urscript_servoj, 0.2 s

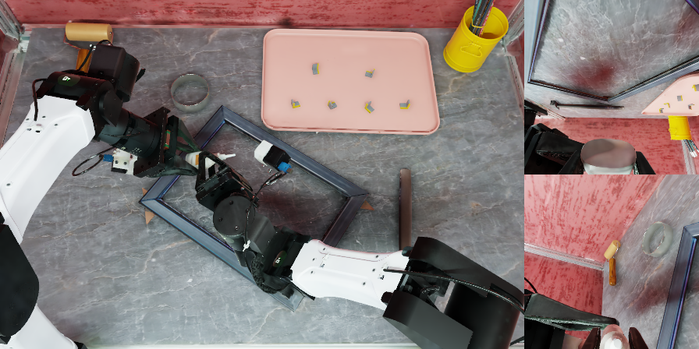R joints 60 110 56 40 34 77, 337 91 156, 88 42 -20, 0 -42 -91, 17. L joints -11 105 85 -61 41 -105, 339 121 152, -1 -66 -75, 100 -1 -1, 34. Camera 15 13 836, 40 -1 -92, 0 -100 1
servoj([1.0442, 1.9214, 0.9783, 0.6984, 0.5855, 1.3461]) # right
rq_move(206) # right
servoj([-0.2004, 1.8268, 1.4822, -1.0576, 0.7100, -1.8309]) # left
rq_move(158) # left

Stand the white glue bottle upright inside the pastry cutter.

servoj([1.0442, 1.9214, 0.9783, 0.6988, 0.5854, 1.3493]) # right
rq_move(235) # right
servoj([-0.2004, 1.8268, 1.4822, -1.0557, 0.7100, -1.8309]) # left
rq_move(101) # left
